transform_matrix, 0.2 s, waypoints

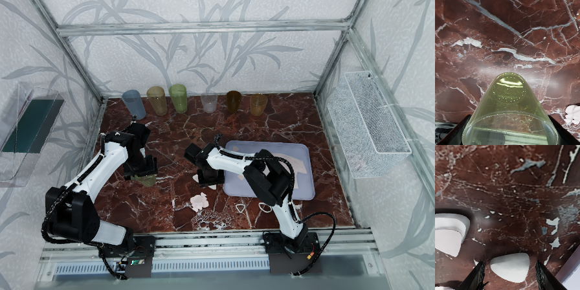R 242 -10 17, -2 -2 -100, 16 -99 1, 53. L 240 243 121, -1 0 -100, 22 -98 0, 72. Camera -132 -36 963, 51 0 -86, -2 -100 -1
right matrix: 0.987 0.158 -0.020 0.242 0.157 -0.987 -0.017 -0.010 -0.022 0.014 -1.000 0.017; gripper: 0.053
left matrix: 0.976 0.220 -0.012 0.240 0.220 -0.976 -0.001 0.243 -0.012 -0.001 -1.000 0.121; gripper: 0.072

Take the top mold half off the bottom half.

right matrix: 0.995 0.098 -0.014 0.246 0.097 -0.995 -0.014 0.000 -0.015 0.012 -1.000 0.048; gripper: 0.054
left matrix: 0.976 0.219 -0.013 0.240 0.219 -0.976 0.000 0.243 -0.013 -0.003 -1.000 0.121; gripper: 0.052
